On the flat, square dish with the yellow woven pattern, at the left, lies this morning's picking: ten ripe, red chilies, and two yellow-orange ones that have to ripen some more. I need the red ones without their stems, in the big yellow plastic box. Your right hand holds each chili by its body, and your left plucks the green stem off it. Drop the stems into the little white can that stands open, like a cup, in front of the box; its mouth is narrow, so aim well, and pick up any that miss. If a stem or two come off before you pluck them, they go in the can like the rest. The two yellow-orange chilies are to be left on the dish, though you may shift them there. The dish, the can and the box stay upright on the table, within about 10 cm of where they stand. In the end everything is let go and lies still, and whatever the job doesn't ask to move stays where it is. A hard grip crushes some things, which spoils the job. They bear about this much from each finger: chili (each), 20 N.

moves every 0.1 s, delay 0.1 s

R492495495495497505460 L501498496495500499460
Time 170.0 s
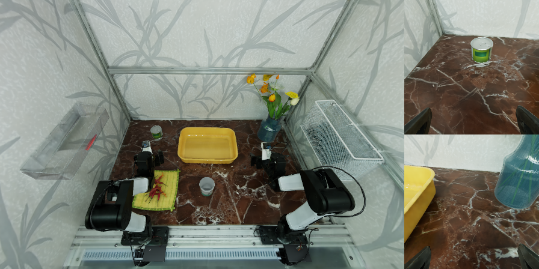C550 R585696383492538592599494511095 L432691380478539590597504522095

R484490491491493511460 L502497493490500498460
R473481486488491515468 L504493488486500497460
R465475485488490518488 L505489487486500496460
R469482487488492515493 L504496487486500496464
R465489483486491515500 L505502483484500496484
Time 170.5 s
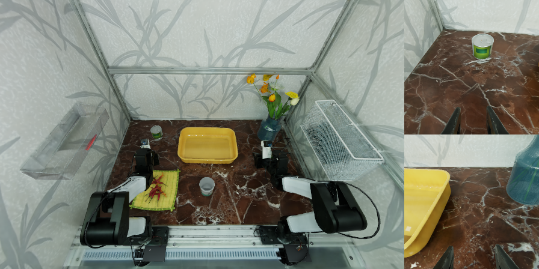C550 R579690379480544587598507518045 L432687378478547586597504522021

R462491481484491515500 L506504481482500496500
R467489485487492513500 L506500484486500496500
R464483486488492514500 L507496483486500496500
R463483485487492515500 L507496481485500496500
R466484486489493513500 L507496484487501496500
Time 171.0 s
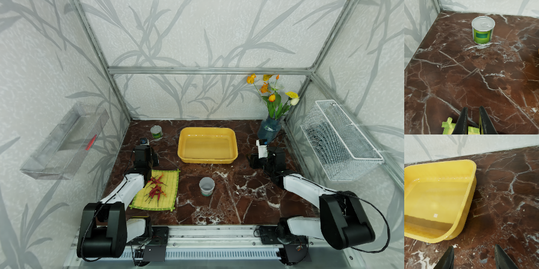C550 R567688373465554576593526525044 L433687372480562576597504522012

R464482485490492514500 L507495482487501496500
R461481485489492516500 L507496480485500496500
R465482488491493514500 L506496482487500497500
R463479488491493515500 L507493482487500497500
R460480487489492516500 L507495479486500496500
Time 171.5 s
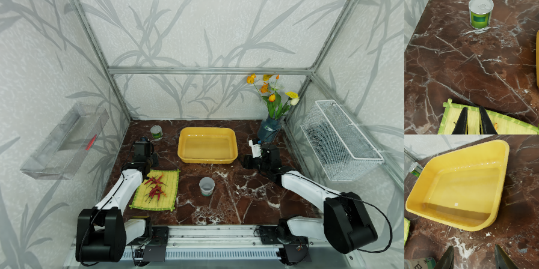C550 R554685368449558564585544528044 L435686367483573566598504521012

R465482488491493514500 L506494482488500496500
R462483488490492515500 L507494481487500496500
R459486487488492515500 L507495478486500496500
R463487490490492513500 L506496481487500497500
R461485490490492515500 L507497479486500497500
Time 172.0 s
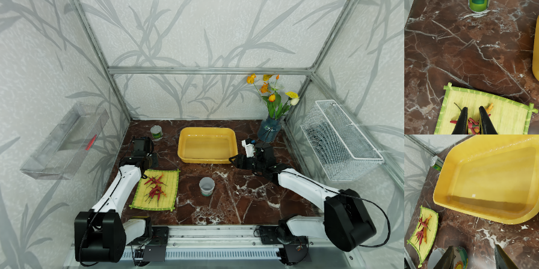C550 R541682363435556551574561527044 L437683362486582555598503520012

R459484489489492516500 L507499477484500496500
R463483491491493514500 L507499480486500497500
R459480492492492516500 L507498479486500496500
R456479492492492518500 L507499476484500496500
R461480494493493516500 L506498479486500497500
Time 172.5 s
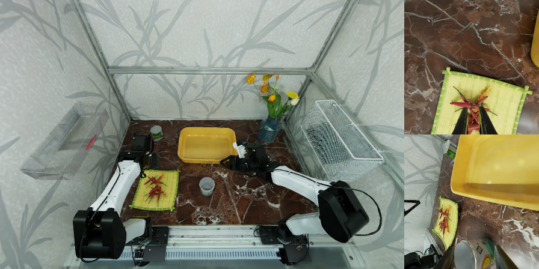C550 R529682358424553537562575522044 L439682356489590543598502519012

R458480493492492516500 L506498478485500497500
R456477493492492518500 L507498475484500496500
R460478495494492516500 L506498478486500497500
R458479493493492517500 L507498477486500497500
R458478493493492518500 L507499476485500497500
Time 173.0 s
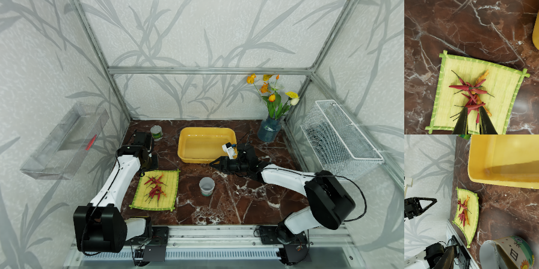C550 R515682353414545523548586514044 L441682351493595530598502519012

R460478494495492517500 L507498478486499497500
R463479494495492516500 L506498479486499497500
R468477497496494515500 L505498480487499497500
R470477497496494515500 L505498481488500497500
R474479497497494513500 L504497483489500498500
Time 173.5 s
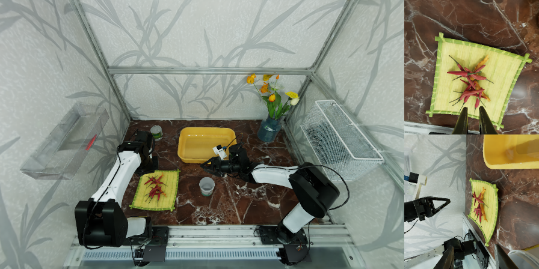C550 R503681350407534512535594506044 L442682346495598518598501519012

R478481498498495511500 L503497485490500498500
R481481498499495511500 L503497487491500498500
R482482498499495512500 L503497487491500498500
R483484498498494512500 L503497487490500498500
R483485498497494512500 L502497488489500498500
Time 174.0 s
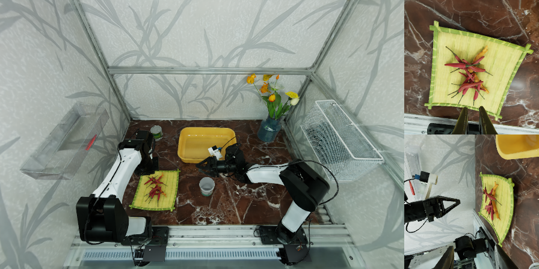C550 R498680349403525507525597500044 L443682343498599510598500518012

R483483497497493512500 L502497488489500498500
R486482498500494510500 L502497488491500499500
R489482498502496508500 L501496489493500499500
R491483499503497506500 L501496490495500500500
R492486499504498505500 L501496491495500500500
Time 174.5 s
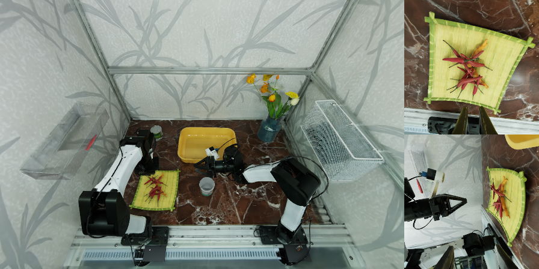C550 R495679349402517502517598494044 L444682342499600504598500518012

R493488499504498504500 L500496492496500500500
R493489499503498503500 L500497493496500500500
R494492500503498502500 L500498495
R497495500 L500500497
L500500498
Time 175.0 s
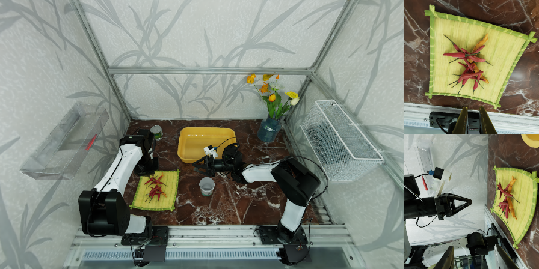C550 R493676349401514501514599497044 L444681340499600500598501518012

hold
R500502500
hold
hold
hold
hold
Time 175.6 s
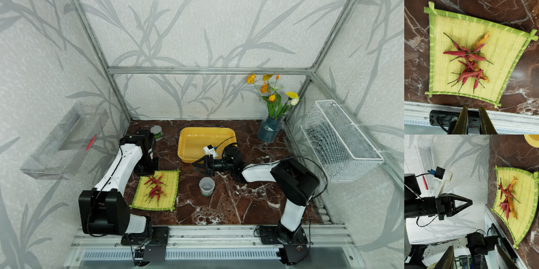C550 R493676349401514500514599498044 L444681340499600499598501518012

hold
L497501498501508500507
L494502494501516500507
L490505489501523500500
L487509484500527500500
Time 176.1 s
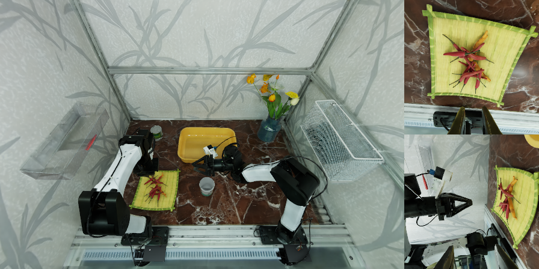C550 R493676349401514500514599498044 L443681339499600499599501511018

L486513482500530500500
L486515484500531500500
L487517486501532499500
L488518489501533499500
L490520490502533499500
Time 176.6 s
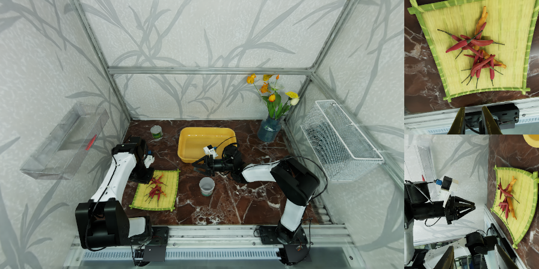C550 R493676349401514500514599498044 L437686332499600498598500479018

L492521492502533500500
L493522494502532500500
L494521497502530500500
L495517499502524500500
L496515500503521500500
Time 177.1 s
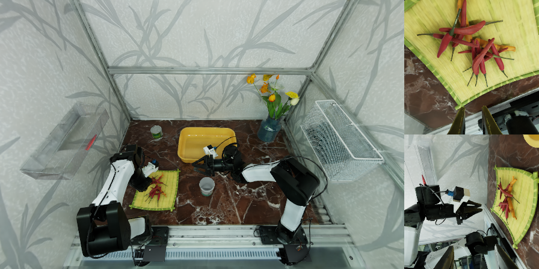C550 R493676349401514500514599498044 L435693328500600497584499446018

L497513500503519500500
L497513499502517500500
L498512499502516500500
L498512499501518500500
L498512499501521500500
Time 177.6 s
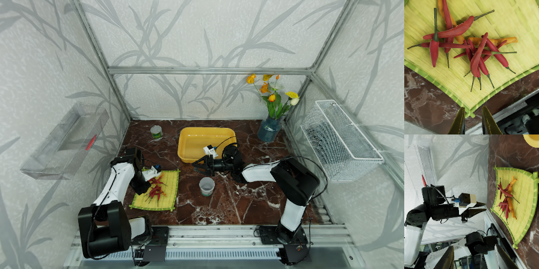C550 R493676349401514500514599498044 L434697328499600499570500429018

L498510499501519500500
L498508499501514500500
L499506499501508500500
L499505498500504500500
L500505498
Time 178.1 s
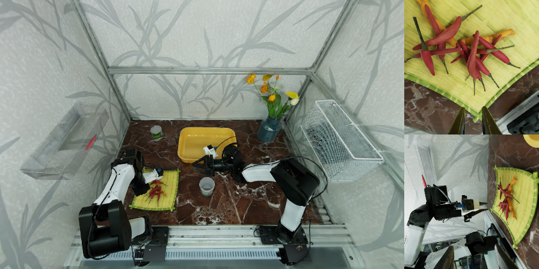C550 R493676349401514500514599498044 L433699328499600500557500418018

L500505497
L500504498
L499502499
hold
hold
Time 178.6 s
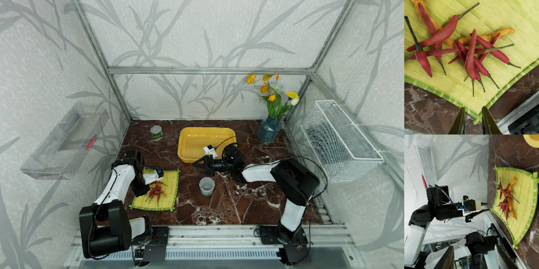C550 R493676349401514500514599498044 L433700328499600500556500417018

hold
hold
L500507499
L500515499
L500519499
L499519502
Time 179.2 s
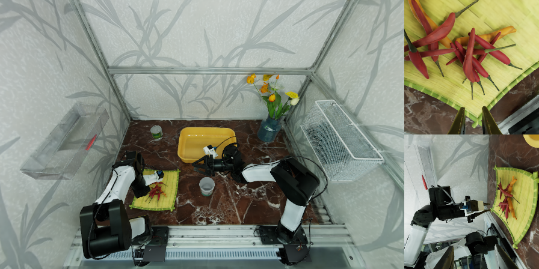C550 R493676349401514500514599498044 L433703327500600499556500417018

L499516504501499500500
L499513505
L499510504
L499510504
L500510503
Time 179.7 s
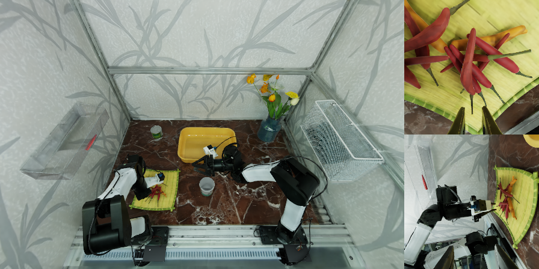C550 R493676349401514500514599498044 L433708327499600500556500417018

L500511502500498500500
L500509502
L500506502
L500503502
L500502501
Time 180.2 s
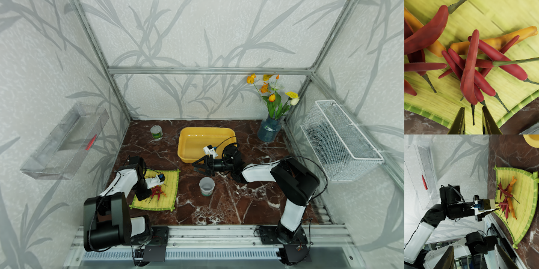C550 R493676349401514500514599498044 L433711327499600500556501417018

hold
hold
hold
hold
hold
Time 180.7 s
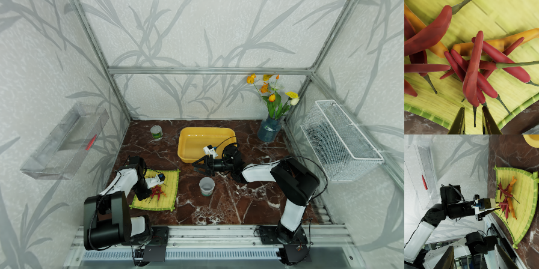C550 R493676349401514500514599498044 L433712327499600500557500418018

hold
L500500500500500500495
L500500500500500500495
L500500500500500500495
L500500500500500500495
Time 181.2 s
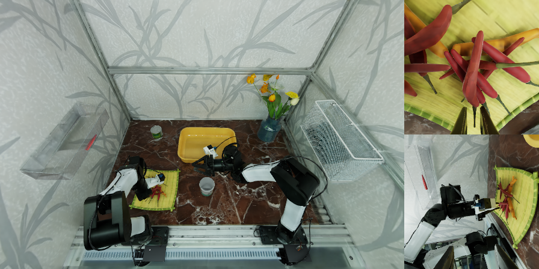C550 R493676349401514500514599498044 L433712327499600500558500418014

L500500500500500500495
L500500500500500500495
L500500500500500500495
L500500500500500500495
hold
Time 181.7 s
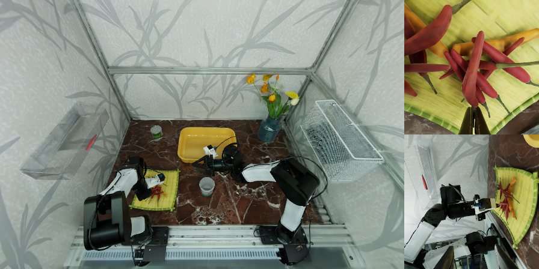C550 R493676349401514500514599498044 L433712327499600500558500418002

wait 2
L500495500500500500508
L500489500
L500474500
L500459501
L507450506501492499500
L515450504499485497500
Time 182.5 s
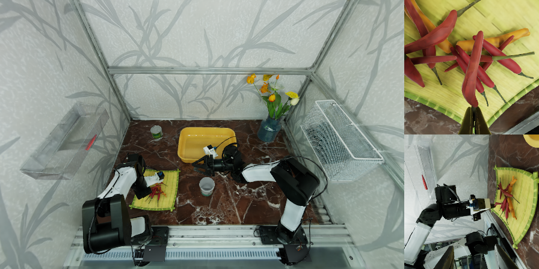C550 R493676349401514500514599498044 L433705328499600501558501419003

L525457502496478495500
L531462501495474493500
L536467503495471493500
L538470505495469493500
L541473507496468493500
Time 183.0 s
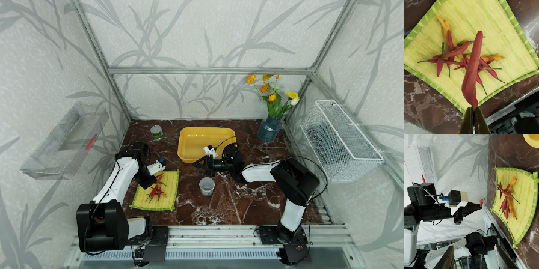C550 R493676349401514500514599498044 L442690333503600501575498434003

L541475509496467493500
L541478510497468493500
L538481510497469494500
L530485508498475495500
L525487508498477495500
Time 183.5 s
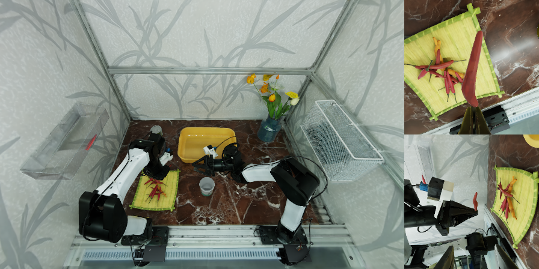C550 R493676349401514500514599498044 L458683337509600500592491462003

L521488507499480496500
L520488508499483496500
L518489507500486496500
L514490507500488497500
L512491506500488497500
